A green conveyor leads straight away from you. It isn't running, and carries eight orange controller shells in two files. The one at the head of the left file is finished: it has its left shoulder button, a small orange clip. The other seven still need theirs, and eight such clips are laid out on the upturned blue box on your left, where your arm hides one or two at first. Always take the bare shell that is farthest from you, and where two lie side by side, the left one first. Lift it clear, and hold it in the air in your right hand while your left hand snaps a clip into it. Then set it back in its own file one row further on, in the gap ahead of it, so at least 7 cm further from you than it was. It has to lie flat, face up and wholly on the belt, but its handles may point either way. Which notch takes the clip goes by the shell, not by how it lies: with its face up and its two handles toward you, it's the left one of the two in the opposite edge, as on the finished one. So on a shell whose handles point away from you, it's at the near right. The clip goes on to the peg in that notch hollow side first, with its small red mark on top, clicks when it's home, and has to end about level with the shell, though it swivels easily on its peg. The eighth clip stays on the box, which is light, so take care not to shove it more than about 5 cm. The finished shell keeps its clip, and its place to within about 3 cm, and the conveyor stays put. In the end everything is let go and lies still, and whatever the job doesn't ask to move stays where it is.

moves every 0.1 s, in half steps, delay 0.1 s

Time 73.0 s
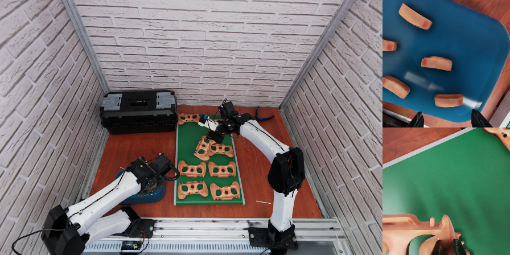C552 R530688383450584522540500591012 L464699320487597521590502545044

hold
hold
hold
hold
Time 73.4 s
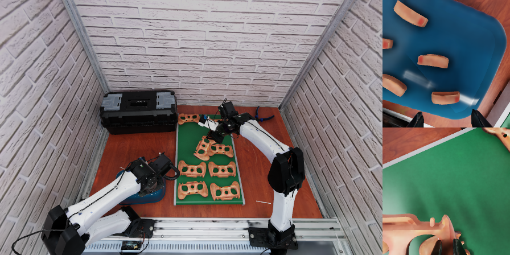C552 R530688383450584522540500591012 L465698320489597521590501544044

hold
L497506501
L498510499
L498520499502502501500
L498526499
L498530496502504501500
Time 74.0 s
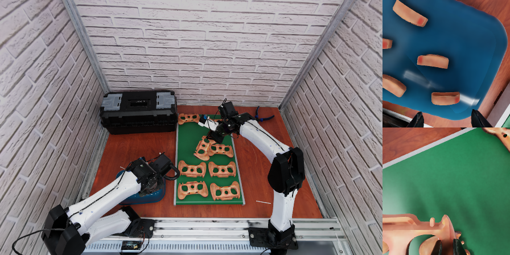C552 R530688383450584522540500591012 L465699320489597520590501544044

L500526500
L499526502
L501524503
L501520503
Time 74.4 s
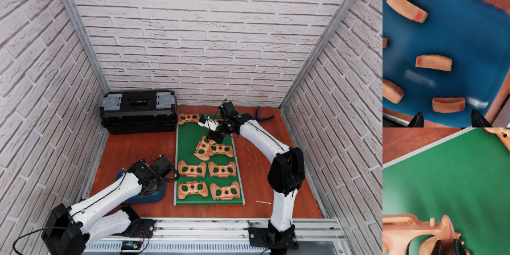C552 R530688383450584522540500591012 L464703319488597520590502543044

L501516503
L501516503
L500514500
L498512499
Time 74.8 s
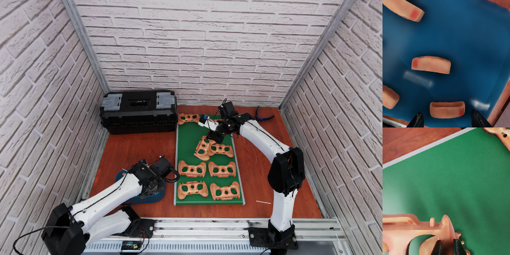C552 R530688383450584522540500591012 L465704319489597520590501543044

L497510501
L497510501
L498508499
L498508499
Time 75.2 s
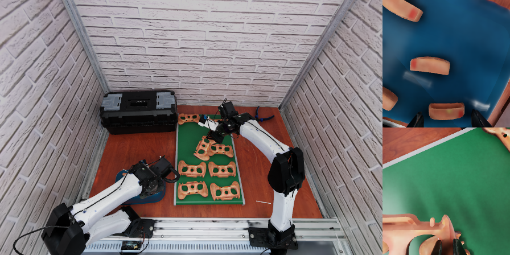C552 R530688383450584522540500591012 L465705320489597520590501543044

L497506501
L499502502
hold
hold
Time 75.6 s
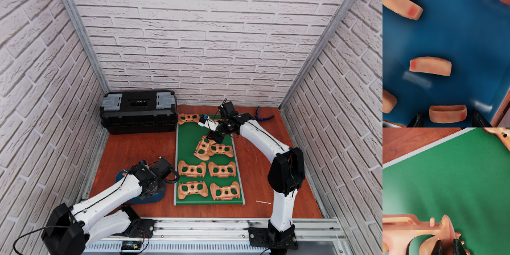C552 R530688383450584522540500591012 L465705319489597521590501543044

hold
hold
L498500499500500500460
L498500499500500500460
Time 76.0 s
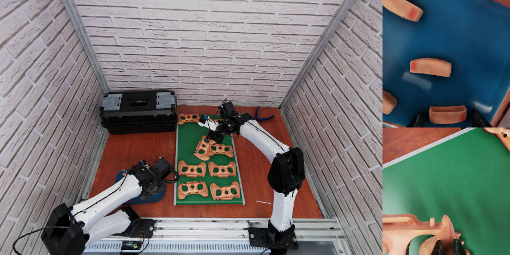C552 R530688383450584522540500591012 L465705320489597521590501543037

L498500499500500500472
L498502499498500499472
L498500499498500499472
R494496494500498500490 L500494500
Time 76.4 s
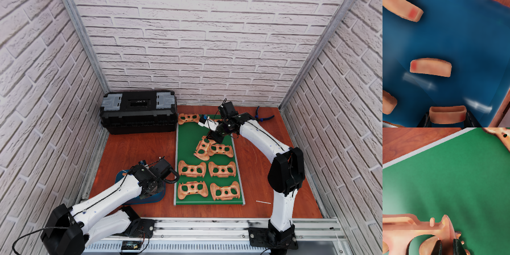C552 R530688383450584522540500591012 L465705320489597521590501543029

R489494487503496499490 L501486498
R476490467509490501490 L503470499499508502490
R461484448513486501490 L504456500501514503490
R441468427522480502490 L509446505504530505490
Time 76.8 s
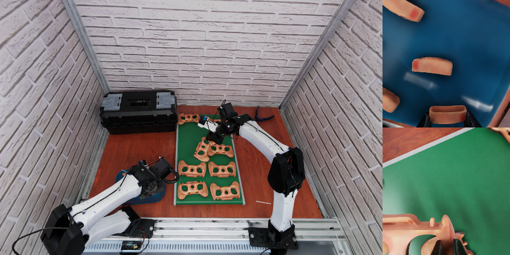C552 R529690380451585520539501592012 L464704319489597521591501541029

R427442423535476505490 L508446502505544510490
R424432421540474508490 L506454501507560516490
R426434425542474507490 L507458504508570521490
R437446438538478507490 L508462507510576522490
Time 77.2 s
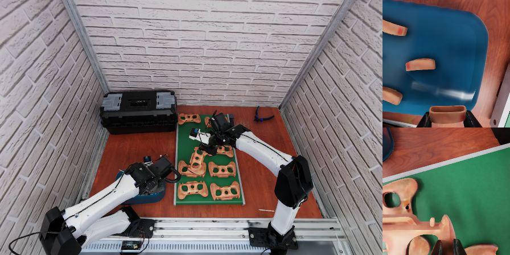C552 R517686363447582521524491597012 L467697320491596528599505516029

R446454451535482505490 L510462511510580522490
R461462472529488506490 L512462512510580522490
R473464483525494506490 L515460514513582522490
R486468496520498505490 L519462514513584522490
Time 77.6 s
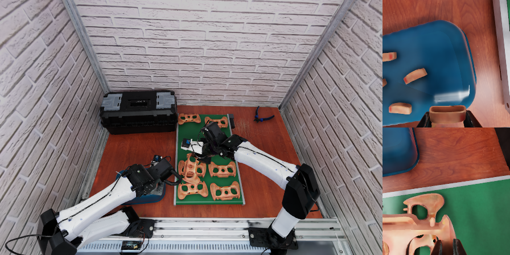C552 R510684355444580523515482597012 L468693321493594534597514482029

R491468504516500505490 L521464515514584520490
R494470506513500506490 L525466517514584520490
R496472507511500505490 L530468520514586520490
R495472504511500505490 L537468525513586517490
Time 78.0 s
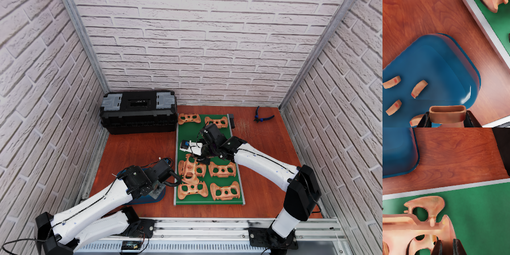C552 R510684354444579525515480597012 L469690322497592539580525446029

R495472504511500505490 L543468526514588516490
R495474504511498505490 L545468525513588513490
R496482502507498504490 L548468525513588510490
R497494501 L550466526514584508490
